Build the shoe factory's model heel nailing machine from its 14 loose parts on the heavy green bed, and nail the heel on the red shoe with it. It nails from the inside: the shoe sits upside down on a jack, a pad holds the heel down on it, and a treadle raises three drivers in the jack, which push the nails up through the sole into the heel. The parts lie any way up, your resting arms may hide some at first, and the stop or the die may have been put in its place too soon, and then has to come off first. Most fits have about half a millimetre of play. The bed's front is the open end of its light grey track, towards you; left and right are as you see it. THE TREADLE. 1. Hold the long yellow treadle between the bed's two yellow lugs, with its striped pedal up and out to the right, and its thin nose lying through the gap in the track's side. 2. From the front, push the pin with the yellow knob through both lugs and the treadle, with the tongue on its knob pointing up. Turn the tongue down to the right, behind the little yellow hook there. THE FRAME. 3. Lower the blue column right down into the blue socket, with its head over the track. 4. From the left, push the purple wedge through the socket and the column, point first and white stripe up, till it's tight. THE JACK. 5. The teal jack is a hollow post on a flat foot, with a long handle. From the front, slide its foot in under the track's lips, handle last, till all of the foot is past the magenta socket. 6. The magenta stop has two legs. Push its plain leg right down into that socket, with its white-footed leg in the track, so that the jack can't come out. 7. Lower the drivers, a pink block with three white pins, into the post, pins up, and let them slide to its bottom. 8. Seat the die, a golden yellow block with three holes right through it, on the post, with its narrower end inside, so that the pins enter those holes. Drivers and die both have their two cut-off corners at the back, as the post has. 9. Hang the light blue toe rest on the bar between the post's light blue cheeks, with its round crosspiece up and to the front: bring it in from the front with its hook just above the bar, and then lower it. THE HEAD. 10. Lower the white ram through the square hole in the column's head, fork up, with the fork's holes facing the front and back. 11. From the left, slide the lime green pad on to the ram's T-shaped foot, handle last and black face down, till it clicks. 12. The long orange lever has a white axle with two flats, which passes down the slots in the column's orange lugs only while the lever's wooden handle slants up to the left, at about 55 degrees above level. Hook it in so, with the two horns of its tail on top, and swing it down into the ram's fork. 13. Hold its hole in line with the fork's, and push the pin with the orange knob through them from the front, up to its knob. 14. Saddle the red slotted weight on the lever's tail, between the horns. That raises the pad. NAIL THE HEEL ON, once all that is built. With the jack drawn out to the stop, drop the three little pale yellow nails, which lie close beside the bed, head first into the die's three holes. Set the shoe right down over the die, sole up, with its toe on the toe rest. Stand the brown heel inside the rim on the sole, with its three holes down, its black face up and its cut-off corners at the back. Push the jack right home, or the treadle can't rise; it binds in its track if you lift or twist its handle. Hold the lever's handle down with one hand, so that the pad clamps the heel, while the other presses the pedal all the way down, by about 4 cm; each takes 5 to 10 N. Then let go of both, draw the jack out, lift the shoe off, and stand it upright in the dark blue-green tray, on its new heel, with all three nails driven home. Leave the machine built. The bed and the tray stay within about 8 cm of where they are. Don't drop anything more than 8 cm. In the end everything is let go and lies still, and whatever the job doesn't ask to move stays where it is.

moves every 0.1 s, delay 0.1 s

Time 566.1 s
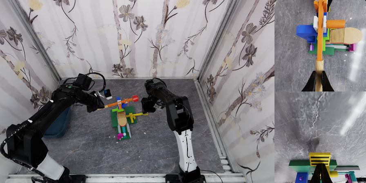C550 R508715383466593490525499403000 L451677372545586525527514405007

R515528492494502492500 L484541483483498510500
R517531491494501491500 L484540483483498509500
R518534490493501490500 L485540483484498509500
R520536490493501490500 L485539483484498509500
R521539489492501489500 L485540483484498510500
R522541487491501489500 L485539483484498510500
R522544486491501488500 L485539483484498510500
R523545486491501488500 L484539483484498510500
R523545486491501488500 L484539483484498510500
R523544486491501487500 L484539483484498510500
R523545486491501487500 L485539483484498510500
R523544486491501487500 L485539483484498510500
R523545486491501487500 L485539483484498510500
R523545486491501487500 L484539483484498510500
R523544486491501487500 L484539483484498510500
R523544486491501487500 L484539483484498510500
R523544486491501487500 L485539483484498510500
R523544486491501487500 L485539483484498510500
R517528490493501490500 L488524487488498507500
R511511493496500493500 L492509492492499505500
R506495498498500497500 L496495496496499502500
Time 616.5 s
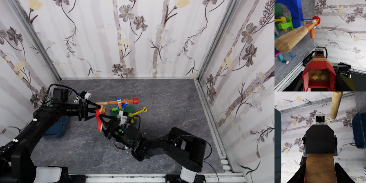C550 R453660341418482555475597494047 L452662354596527513526404505049

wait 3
R499501500499500500520
R500501500499500500520
R500501500500500500518
hold
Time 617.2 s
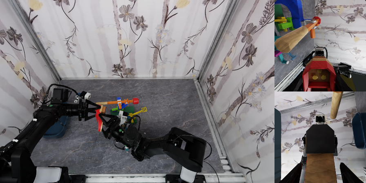C550 R453660341418482555475597494065 L452662354595527513526404505049

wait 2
R509503494
R519505487
R531506481501500500500
R536500478503500501500
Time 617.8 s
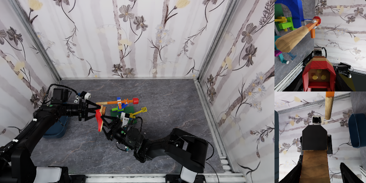C550 R457664339418486555478597493066 L452663354595527513527404506049

R531499480503500501500
R528501489508502495500 L495506489501498502490
R527505496512504489500 L489514478502495506490
R525509504516505483500 L480524476503491513490
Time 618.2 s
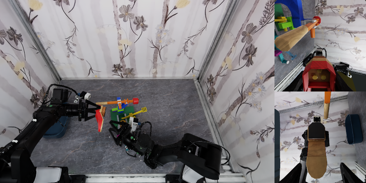C550 R467665333417486555481598495066 L452662352595528513527404505049

R522515509516506479500 L473533482502487518490
R516520512516505475500 L466536495502485522490
R513524511516503473500 L463540501500485525490
R512526512515502471500 L459536506499486527490
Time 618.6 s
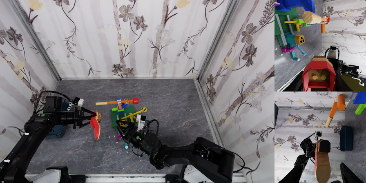C550 R475666336420491559496599511066 L445667346588540525541409503049

R512527512515501471500 L457533508499487528490
R512527511514500470500 L453526510499489529490
R513526511514500470500 L450519514500490529490
R513525510513499471500 L448516516498491529490
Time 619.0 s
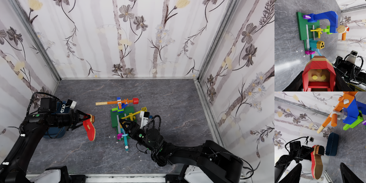C550 R481671341421502562521595524066 L433674348572560536561421509049

R513523510513498472500 L447517515496492528490
R508519507509497478500 L458515510495495522490
R508515506509496479500 L457513510495496522490
R508512506509496479500 L455512511494496522490
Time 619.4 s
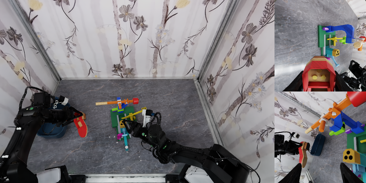C550 R486678345424514563543584533066 L420676353553575539577438514049

R508507507509496482500 L456510512494496520490
R508505507509496482496 L453510513493496520490
R509505507509495482500 L451510512492497520490
R510505507508495482500 L450510513492497521490
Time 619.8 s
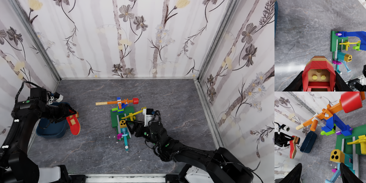C550 R491681347426523563556572540064 L409677357538584538586452519049

R510504507508495482500 L449511514491498520490
R510504505508494482500 L449512514491498519490
R511505505508494482500 L447513515490498519490
R507503503506494487500 L459512508492499515490
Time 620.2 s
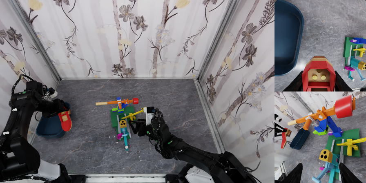C550 R496683349429531563566559546062 L396678364523591534592468523049

R508502502505494487500 L461514508492499514490
R509501502505493486500 L459515510491499513490
R513500503506493484500 L452517516491499514490
R508498502505494488500 L461516511492499512490
